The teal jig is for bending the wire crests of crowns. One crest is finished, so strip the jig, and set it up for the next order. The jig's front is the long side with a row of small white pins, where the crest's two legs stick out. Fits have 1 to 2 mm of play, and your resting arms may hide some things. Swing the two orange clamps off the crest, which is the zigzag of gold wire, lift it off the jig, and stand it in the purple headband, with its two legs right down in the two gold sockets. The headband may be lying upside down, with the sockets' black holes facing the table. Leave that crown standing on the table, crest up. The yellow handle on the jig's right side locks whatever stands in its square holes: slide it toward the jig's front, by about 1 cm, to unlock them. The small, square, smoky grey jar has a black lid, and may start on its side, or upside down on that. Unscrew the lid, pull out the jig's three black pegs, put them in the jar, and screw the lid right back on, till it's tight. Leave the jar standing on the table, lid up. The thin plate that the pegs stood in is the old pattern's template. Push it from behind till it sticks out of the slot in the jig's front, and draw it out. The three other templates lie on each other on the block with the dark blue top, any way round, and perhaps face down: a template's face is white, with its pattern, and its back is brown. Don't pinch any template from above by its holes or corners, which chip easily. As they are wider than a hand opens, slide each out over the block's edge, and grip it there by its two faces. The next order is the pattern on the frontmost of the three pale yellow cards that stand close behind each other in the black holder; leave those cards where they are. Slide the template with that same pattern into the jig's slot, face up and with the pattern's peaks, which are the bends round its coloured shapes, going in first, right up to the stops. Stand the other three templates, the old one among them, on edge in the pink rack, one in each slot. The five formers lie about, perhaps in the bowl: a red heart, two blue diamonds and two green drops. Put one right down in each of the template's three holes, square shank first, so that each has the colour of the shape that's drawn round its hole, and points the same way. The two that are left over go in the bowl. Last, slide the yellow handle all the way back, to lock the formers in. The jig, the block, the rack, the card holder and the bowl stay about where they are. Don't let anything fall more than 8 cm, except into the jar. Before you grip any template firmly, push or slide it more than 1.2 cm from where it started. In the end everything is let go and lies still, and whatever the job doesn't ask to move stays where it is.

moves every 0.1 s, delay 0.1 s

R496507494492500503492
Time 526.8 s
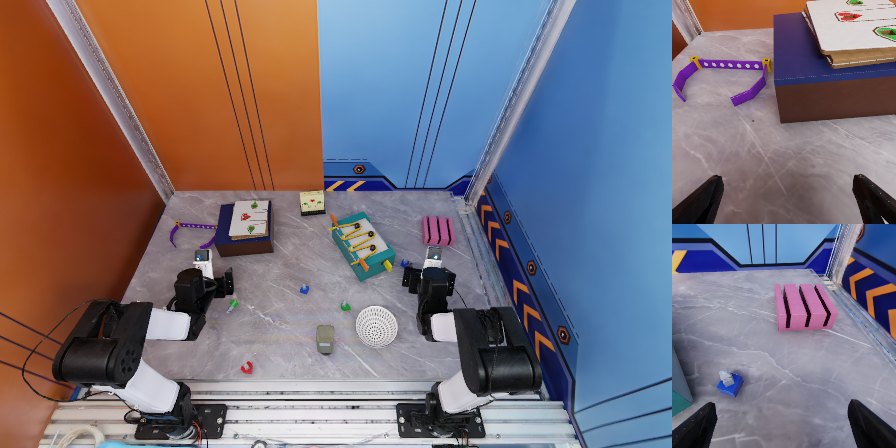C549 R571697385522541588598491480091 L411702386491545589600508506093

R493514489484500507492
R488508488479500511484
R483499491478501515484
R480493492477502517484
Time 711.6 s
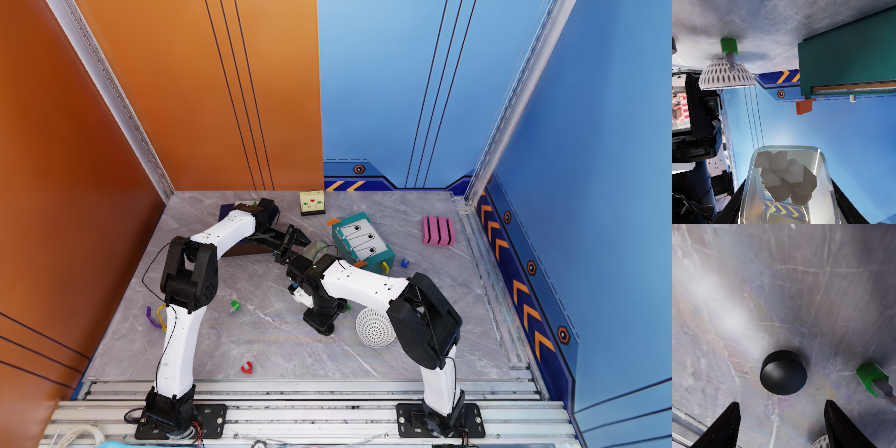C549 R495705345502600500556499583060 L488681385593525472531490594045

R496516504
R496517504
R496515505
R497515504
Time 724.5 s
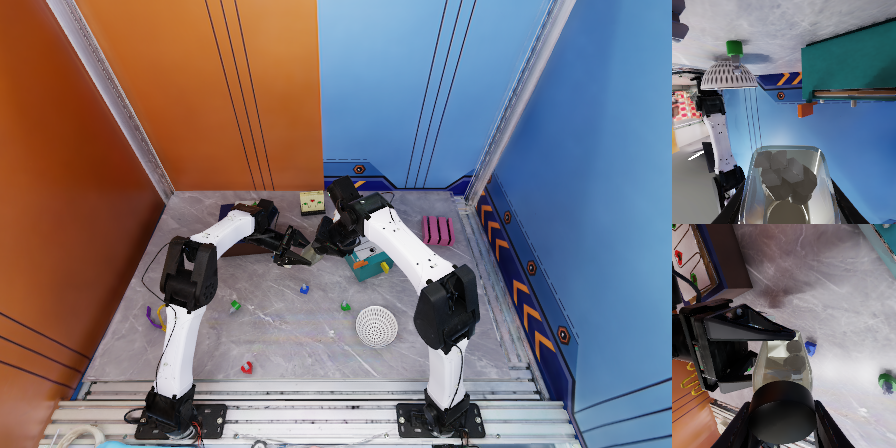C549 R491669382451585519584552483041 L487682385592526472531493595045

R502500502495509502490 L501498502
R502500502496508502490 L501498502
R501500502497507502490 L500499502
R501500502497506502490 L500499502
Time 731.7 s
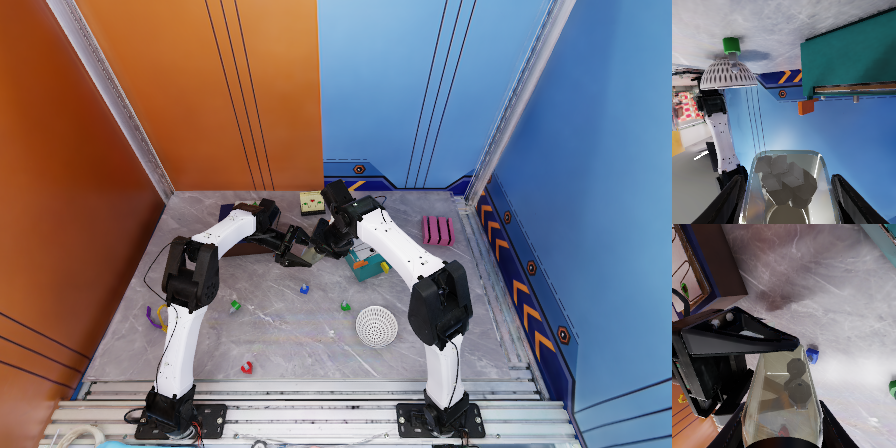C549 R489673384453586519583551478045 L488681384592525470533491594061

R508508501498506495490 L483496497
R510514487495509490490 L479495505501500502500
R512520474492512486490 L476499511502500503500
R511518476493510487490 L481505507501500503500
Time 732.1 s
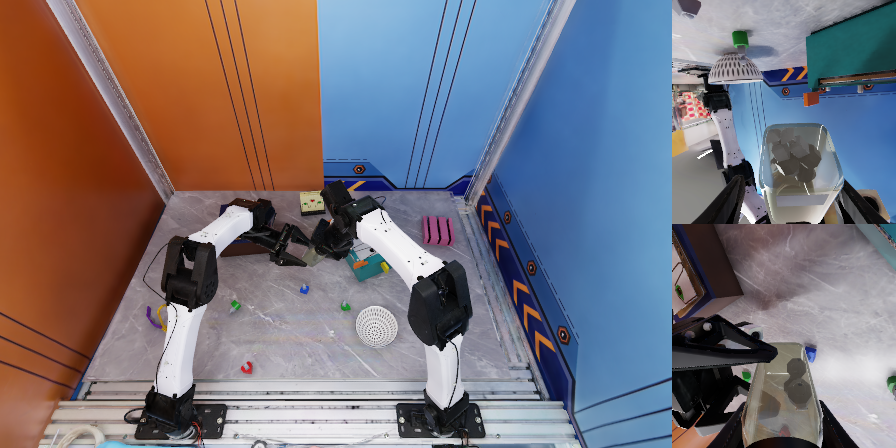C549 R490675382458589519584546472045 L483678385592525470533489594061

R511519467492510486490 L483511507503500506500
R512515464493510485490 L482514508506500508500
R514515461493510484490 L482514512509499509500
R513513456493510484490 L477508506510498512500
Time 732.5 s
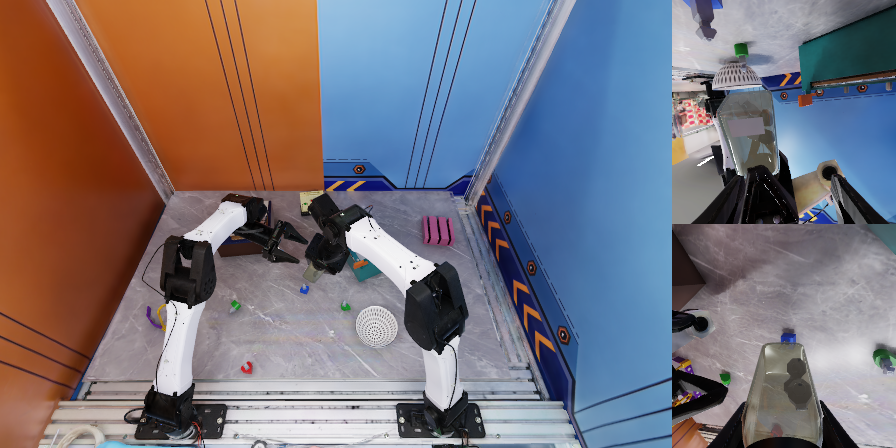C549 R489682371470595512587532464045 L478679387591530472533487593061

R514512455493510484490 L475502498511498514500
R516512456493511483490 L476495491512498515500
R513514456493510483490 L476485491516498516500
R511515456494509483490 L475483493518498516500
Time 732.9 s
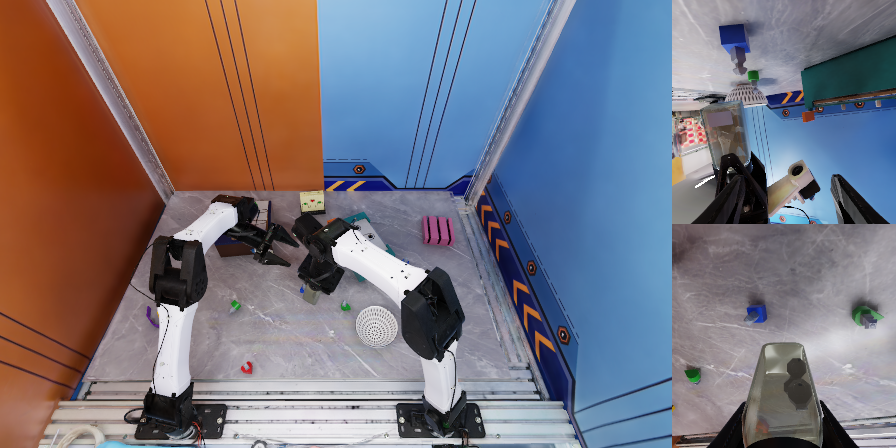C549 R488686356483599504588517456045 L471679384586545478534481592061

R511514463495507485490 L477489496515497515500
R509518470497505487490 L474492498515497517500
R507523476498503489490 L472494499517496519500
R511530482498503489490 L469491500519496521500
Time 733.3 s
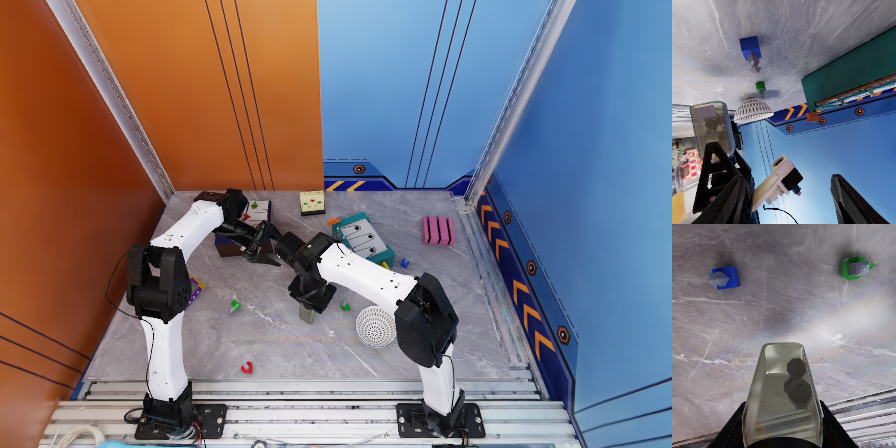C549 R486689347490599501589510455045 L465677382580557485535475590061

R515534488498503489490 L468488501521495522500
R516532494499503491490 L469486504522495523500
R516529497500502491490 L471488505522496523500
R514521498500502492490 L471489509522495523500
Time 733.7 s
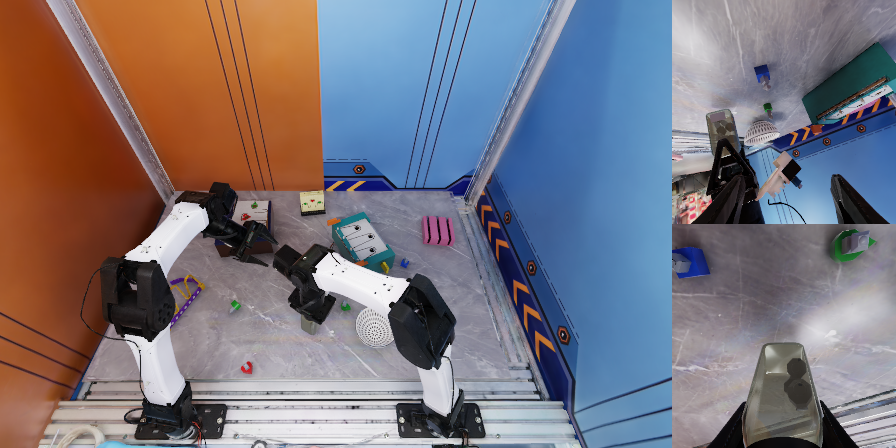C549 R486696344493600499588506454045 L457671380568573499538465586061

R513515499500502493490 L471489511522495523500
R513512499500501493490 L470488514523495523500
R514512498500501492490 L470486517524495524500
R514512497500501492490 L472484519525496524500
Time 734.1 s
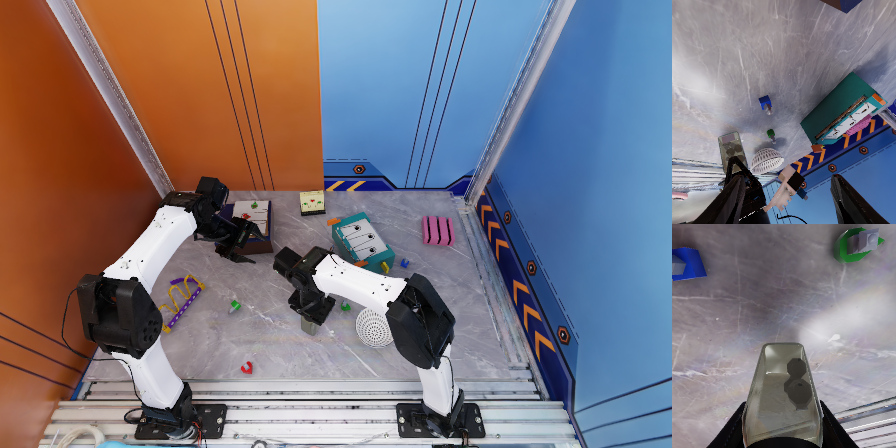C549 R486697345492600500588507454045 L449668381552584516542459581061

R514512497500501492490 L474482520525496524500
R513511497500501493490 L480486518520497518500
R509507498500501495490 L481485519520497517500
R505502498 L483485520519497516500
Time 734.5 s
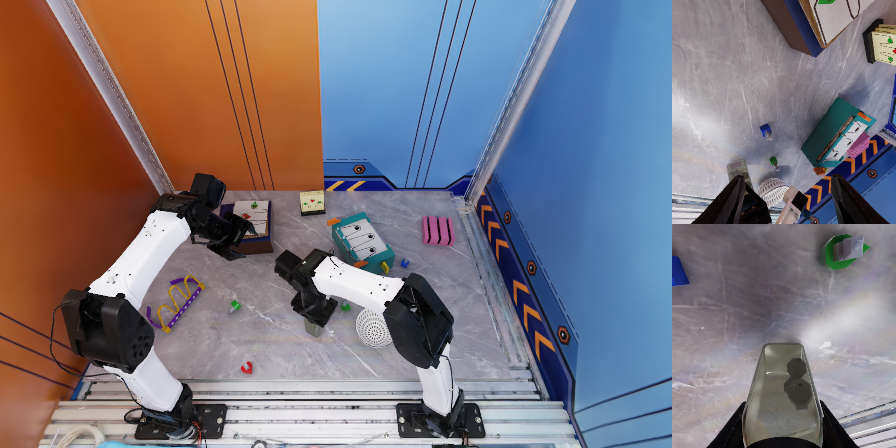C549 R489700345497600500588502453045 L444665384537588530548454575061

R504501498 L485484519518498515500
R504501499 L487481519518498513500
R504501499 L488481518517498512500
R504501499 L489482518517498512500
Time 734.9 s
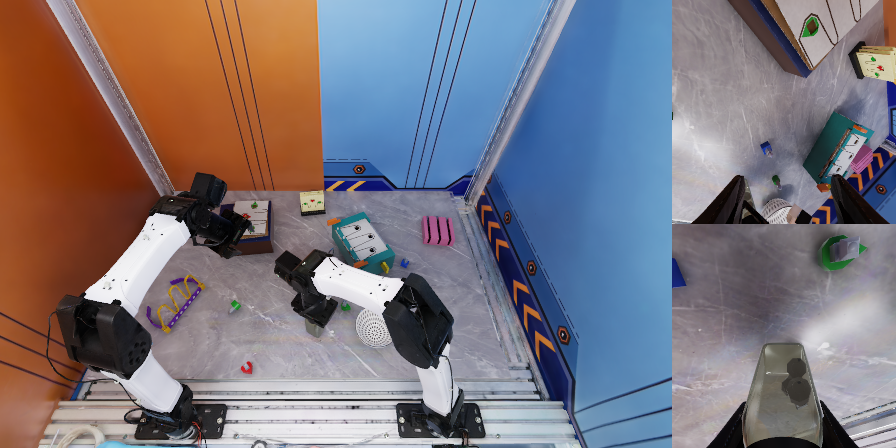C549 R489700344498600500588502452045 L442663386528588538552453571061

R504501498 L491483517516499511500
R504501499 L491483518516499511500
R504501499 L492482519516499511500
R503501499 L493482518515499509500
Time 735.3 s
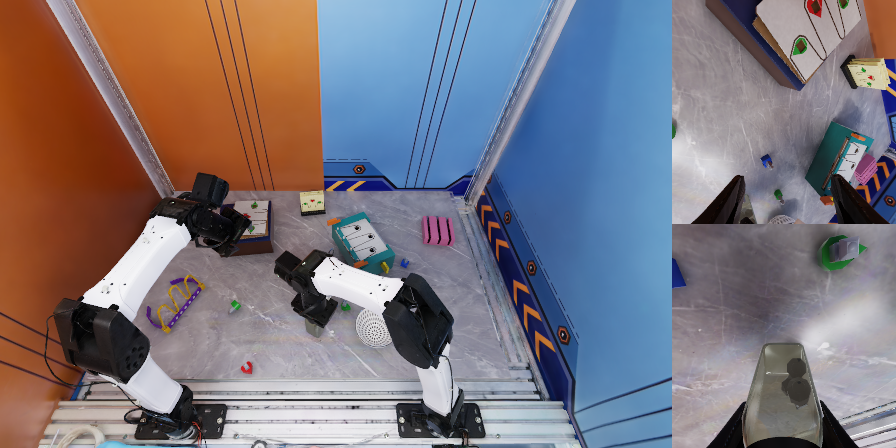C549 R489700344498600500588502452045 L441662388521587545556452568061

R503501499 L494483516513499507500
R503501499 L494484514511499505500
R503501499 L494484512511499504500
R503501499 L495485511510499504500
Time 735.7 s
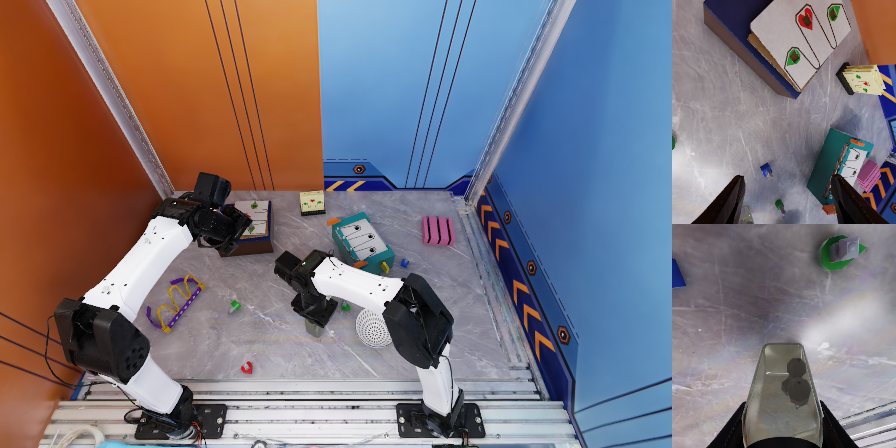C549 R489700344498600500588502452045 L440662389518586547558452566061

R503501499 L495485511510499503500
R503501499 L496485511510499503500
R503501499 L497487509508499502500
R503501499 L498491507506499502500
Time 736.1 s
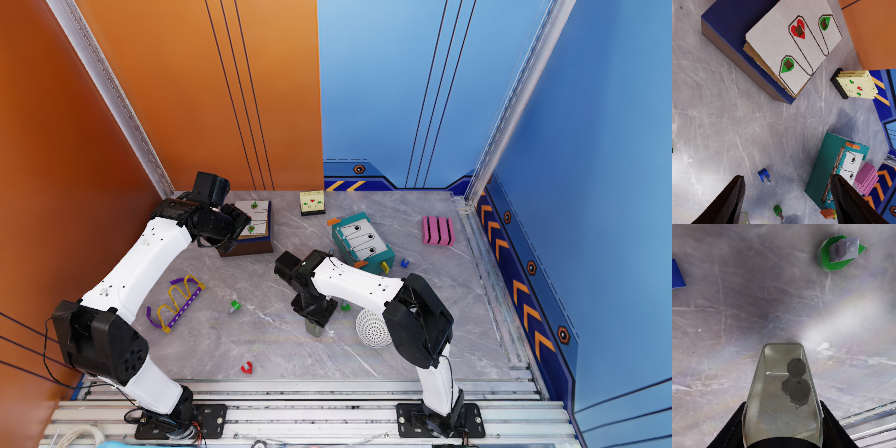C549 R489700344498600500588502452045 L439659391516584552558449563061

R503501499 L499496504503500501500
R503501499 L500499502
R503501499
R503501499
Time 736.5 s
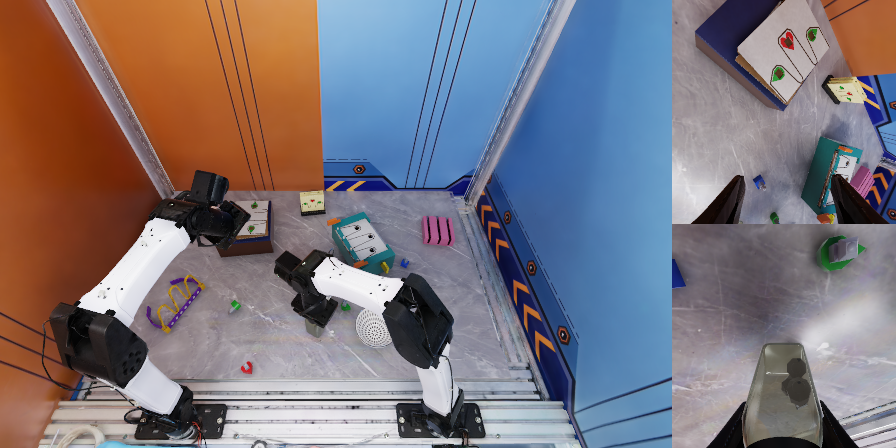C549 R489700344498600500588502452045 L439658392515582555559448562061

R503501499
R503501499499500499540
R502501499499500499540
R498499500499500501527
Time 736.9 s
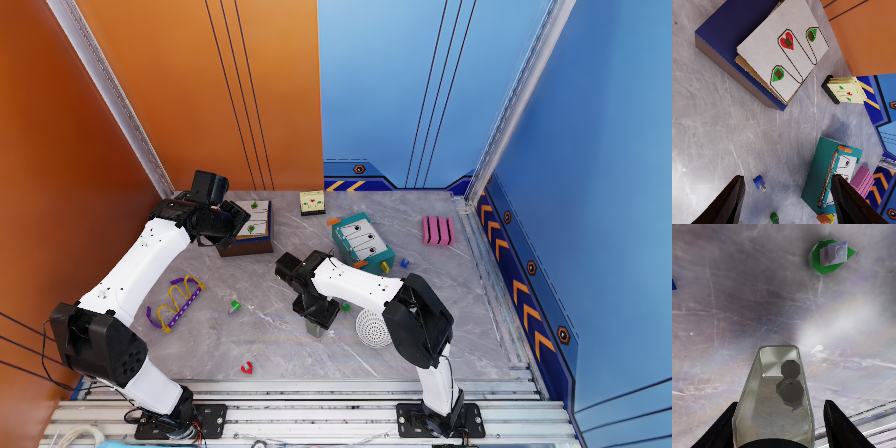C549 R492701343503600499588497452082 L439658392515582555559448562061

R490496503501500505500
R488496504501500505500
R488496504501500505500
R489496504501500505500
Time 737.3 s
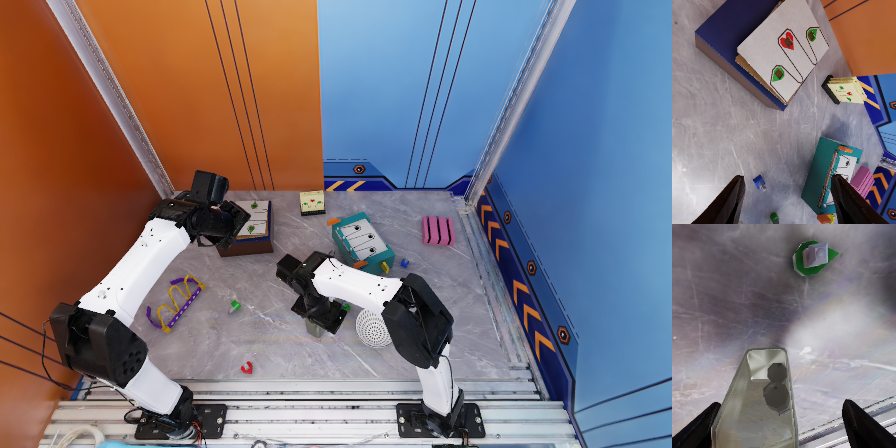C549 R492701343503600499588497452085 L439658392515582555559448562061

R490496503501500505500
R493498502500500504500
R496498501
R505498495497500498500
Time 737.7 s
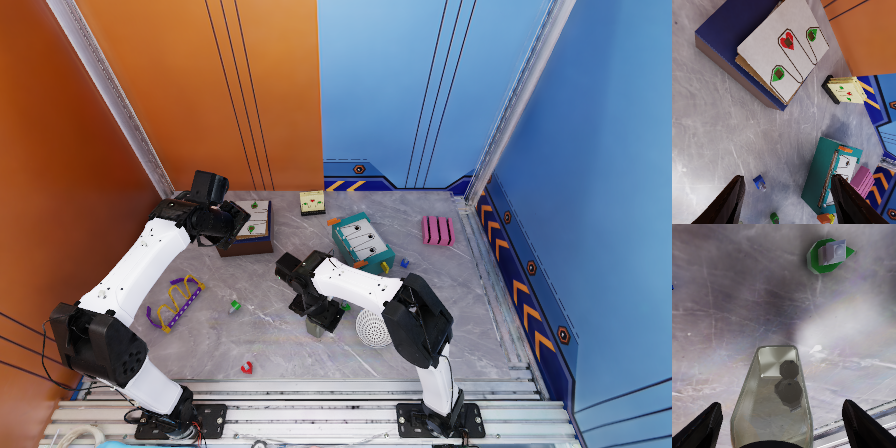C549 R490700344500600500588500452085 L439658392515582555559448562061

R513498489495500494500
R514485489495499493500
R513472490496499494500
R507461498499494498500
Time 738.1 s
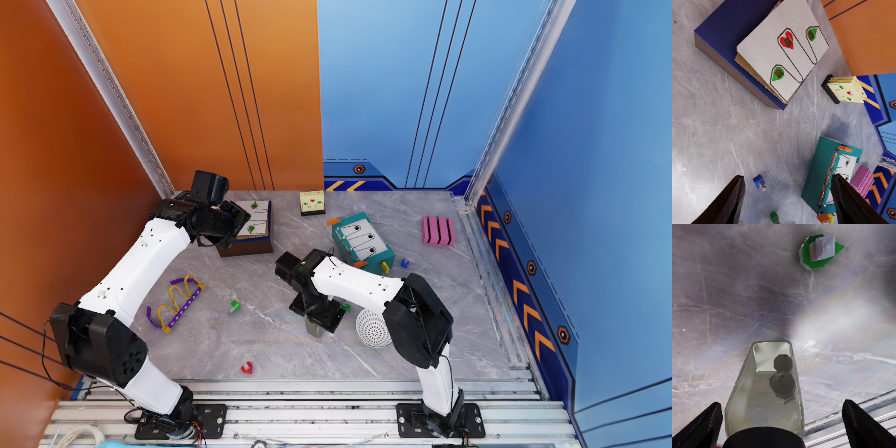C549 R491697343502600497588497452085 L439658392515582555559448562061

R504458503501490500500
R514466513502486499500
R523474522503483498500
R526486519501487496500
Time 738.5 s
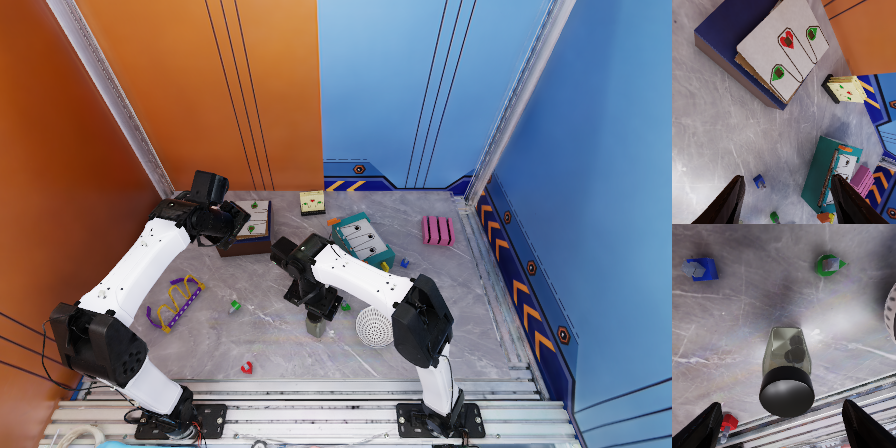C549 R490686347498600500592502462085 L439658392515582555559448562061

R529489523502487496500
R528490527503486496500
R529490532504485497500
R531492537505486497500
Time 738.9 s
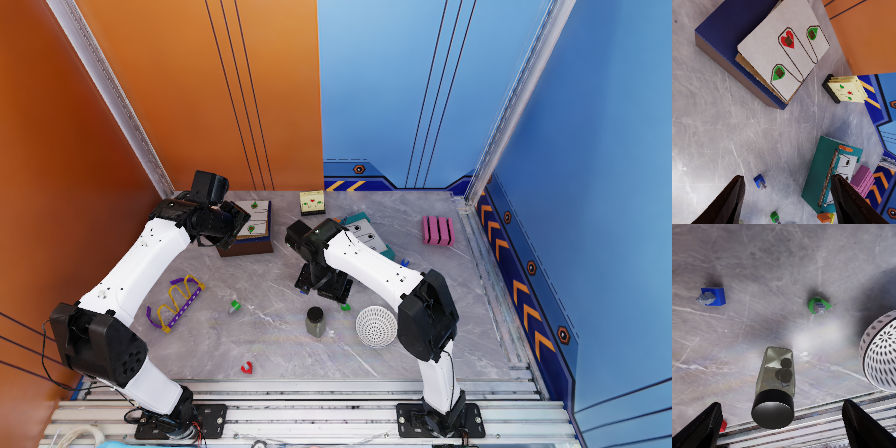C549 R497682356498600502596503471085 L439658392515582555559448562061

R531495538505485496500
R529498537505485496500
R529499538505484496492
R529499538505484496492
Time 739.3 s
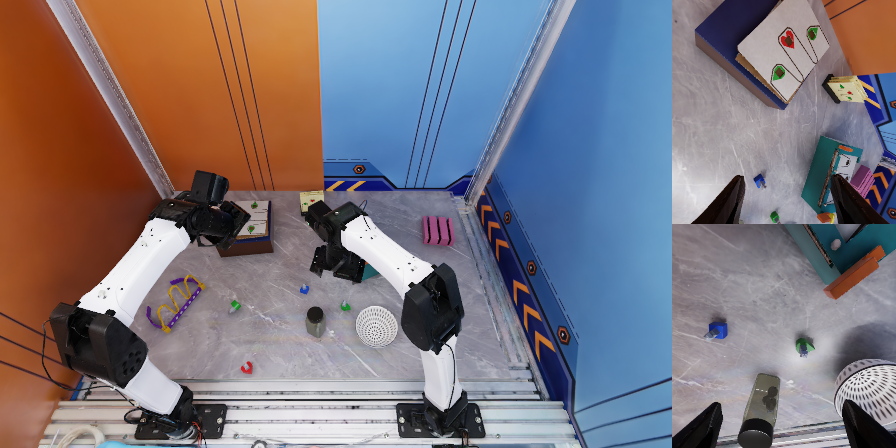C549 R505681368498600506598503482082 L439658392515582555559448562061

R529498539505484497484
R529499538505484497484
R529501538504484497484
R527501537504485497484
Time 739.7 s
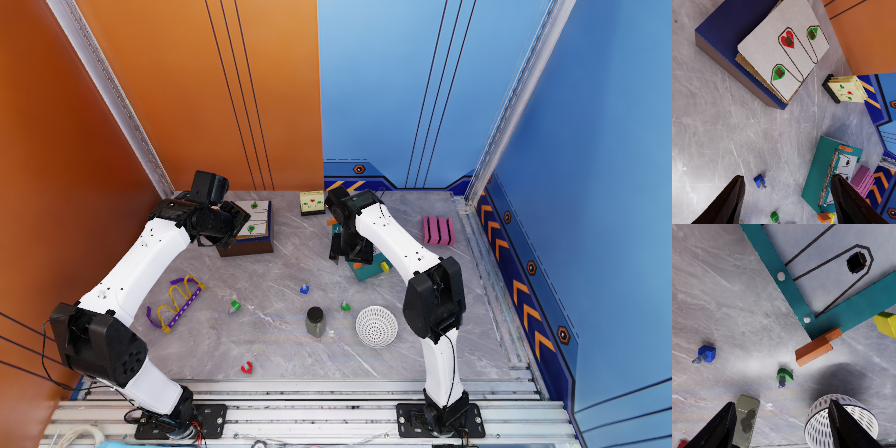C549 R514680380497599510600503494060 L439658392515582555559448562061

R527502538504485497484
R528503536503484497484
R527504534503485497484
R528505533503485498484
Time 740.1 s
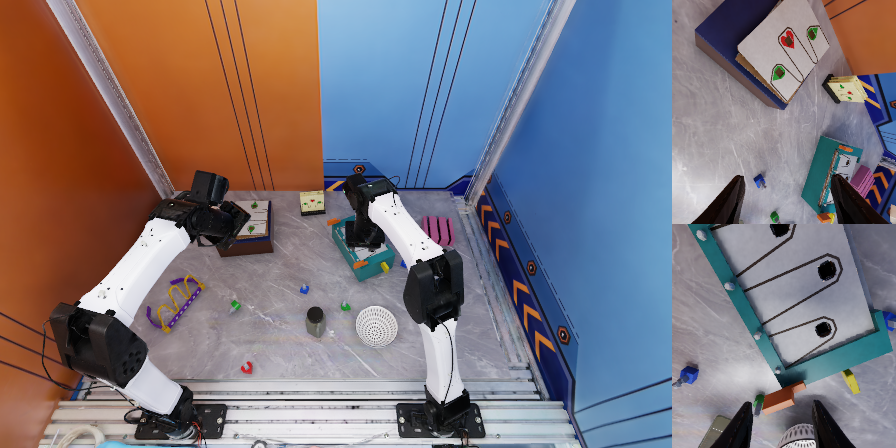C549 R524681395497599514600502507033 L439658392515582555559448562061

R527506532502486498484
R526506532502487498484
R524506535503489499485
R521506532503491500488
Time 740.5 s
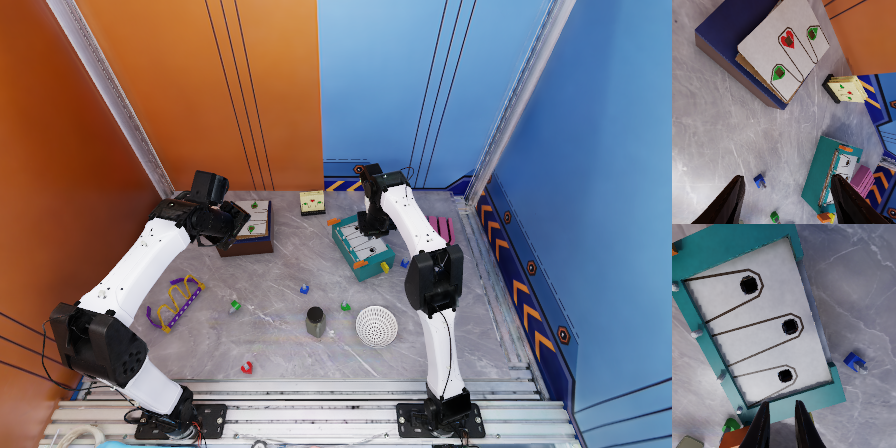C549 R531682405498598518599500516011 L439658392515582555559448562061

R517506528504493500491
R513505522503494500495
R510506517503495500500
R507507516503496501500
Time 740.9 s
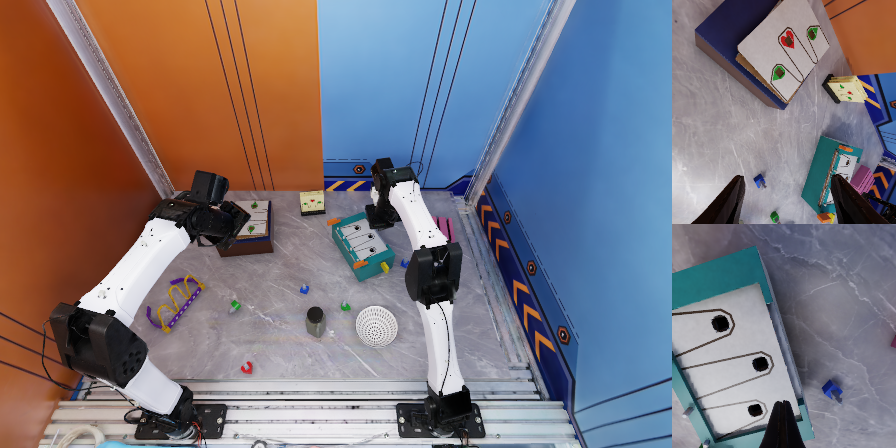C549 R536684414497598521598499521000 L439658392515582555559448562061

R507509513502497501500
R506508513
R504506511
R502505507
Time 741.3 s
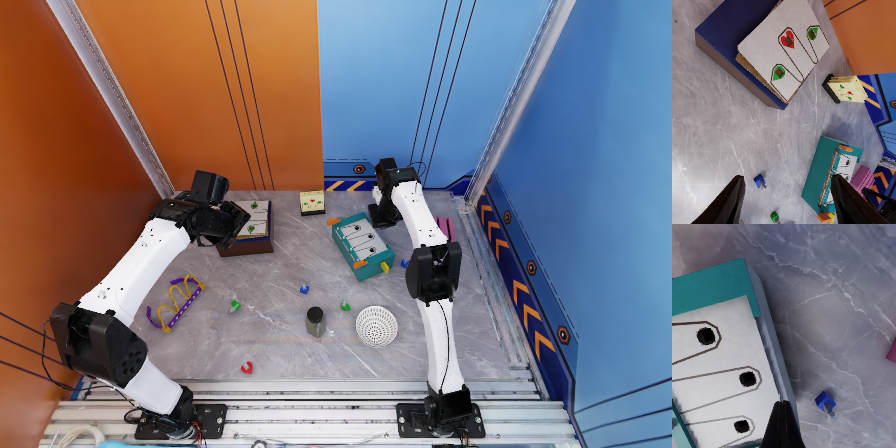C549 R539686416496598521597499522000 L439658392515582555559448562061

R501505504501499501500
R501508501
R501510499499499500500
R502508498
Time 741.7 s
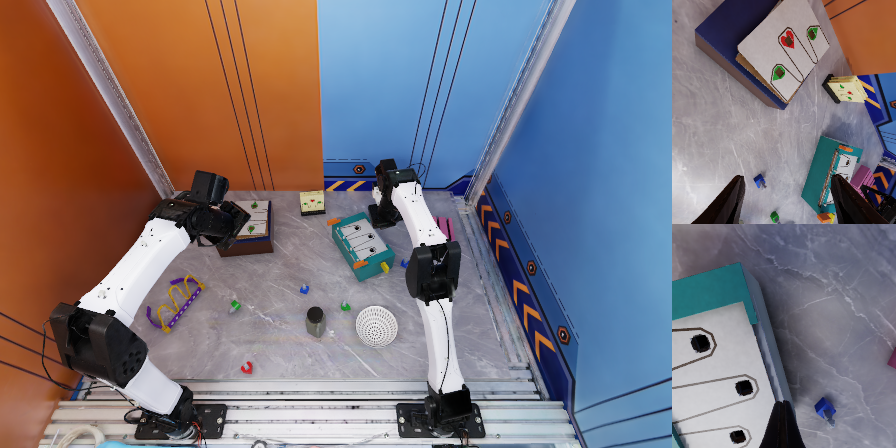C549 R539690416497598520597499523000 L439658392515582555559448562061

R501499501
R501498501
R501496501
R501495501
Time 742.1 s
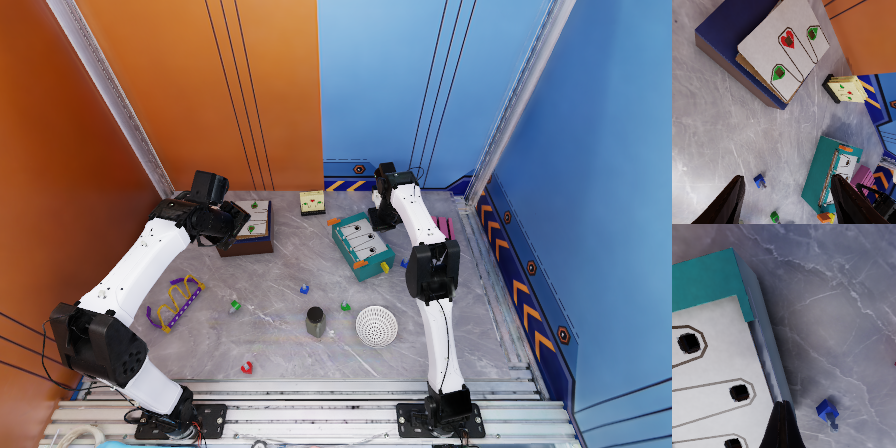C549 R539691416497598520597499523000 L439658392515582555559448562061

R501495501
R501495500
R501494500
R501493500
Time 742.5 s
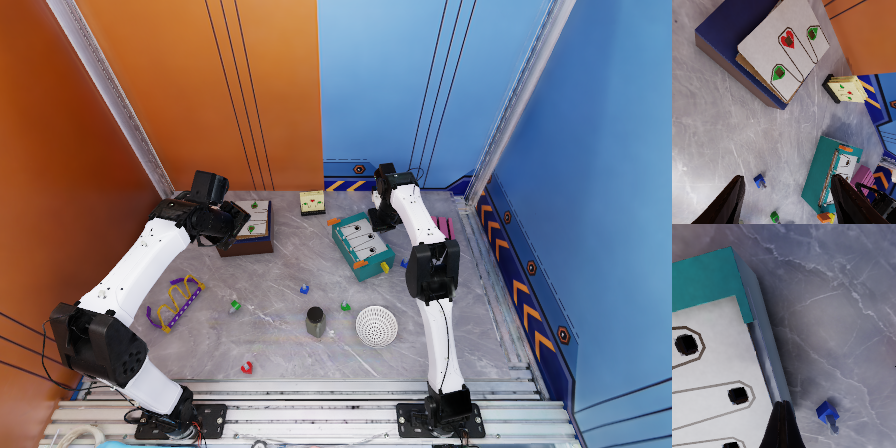C549 R539692416497598519597499524000 L439658392515582555559448562061

R500491500
R500492500
R500495500
hold
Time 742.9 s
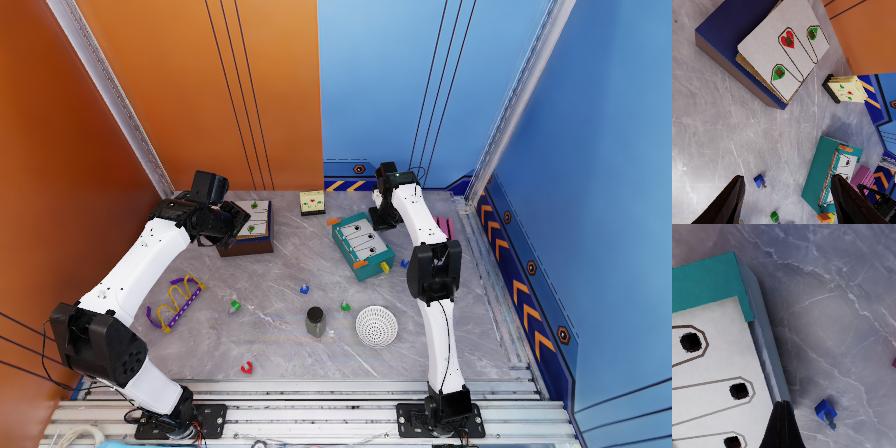C549 R539689416496598521597499523000 L439658392515582555559448562061

hold
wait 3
R500506502501501500500
R499510504
R499510505502501501500
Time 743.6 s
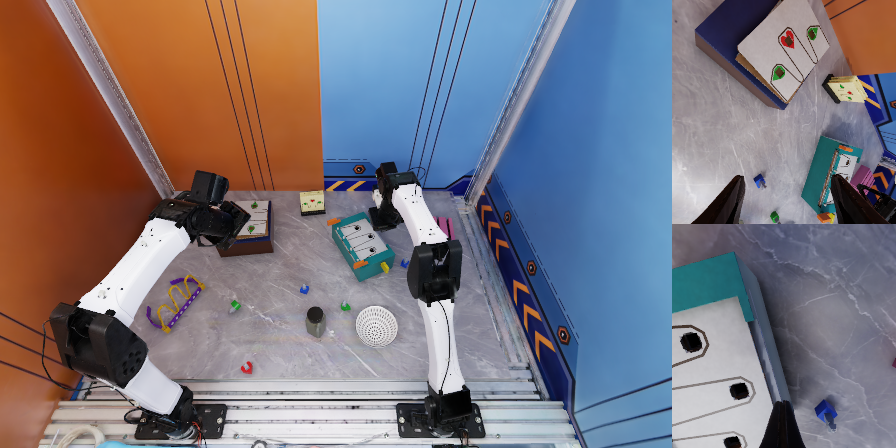C549 R539692416496598520597499523000 L439658392515582555559448562061

R499507506
R499506503
R500504502501501500500
R500503502
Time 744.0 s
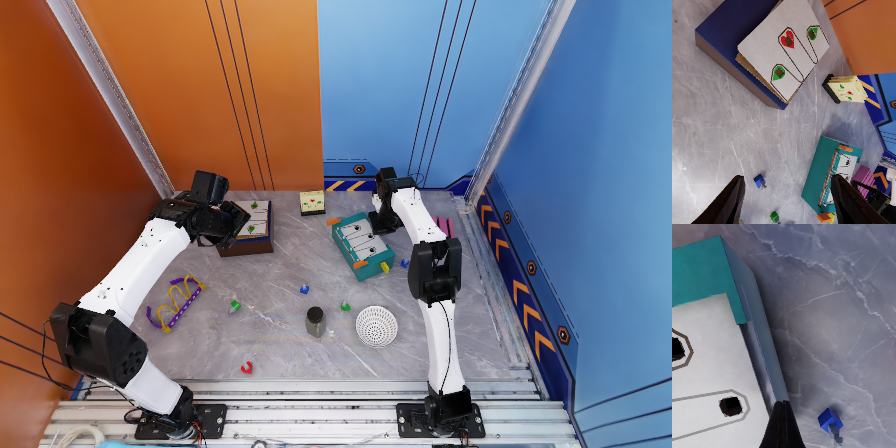C549 R539695416496598520597499523000 L439658392515582555559448562061

R500503502
R500504501
hold
R500498502
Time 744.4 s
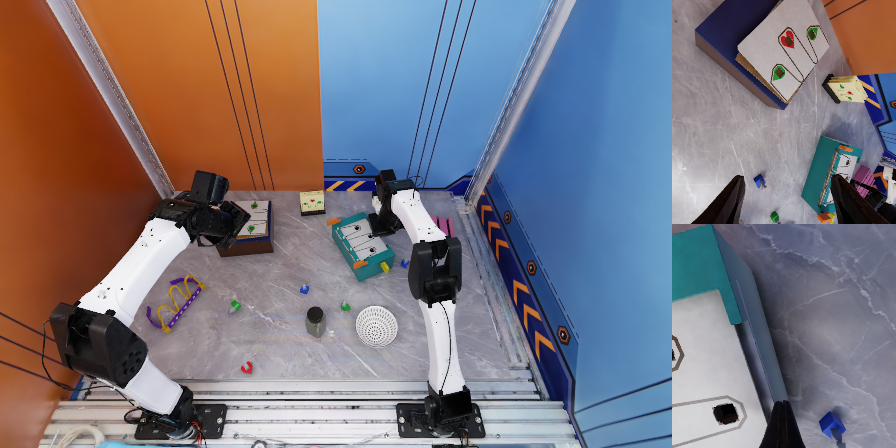C549 R539697416496598521597499523000 L439658392515582555559448562061

R500497501
R499497500
R500497500
hold
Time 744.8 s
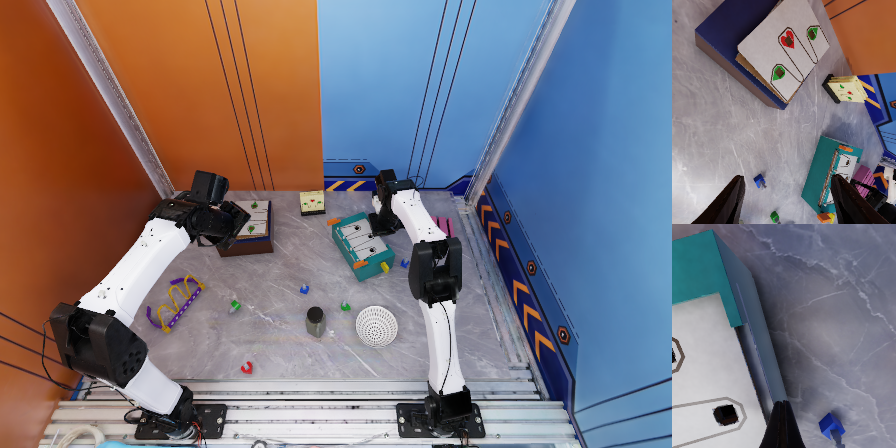C549 R539696416496598522597499523000 L439658392515582555559448562061

hold
hold
R497501499
R494502498
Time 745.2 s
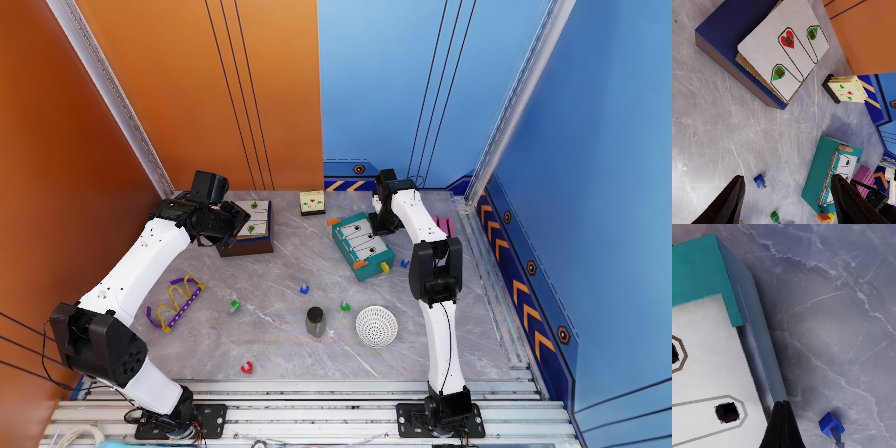C549 R539696416496598522597499523000 L439658392515582555559448562061

R492502497
R493501497
R493500498
R494500498
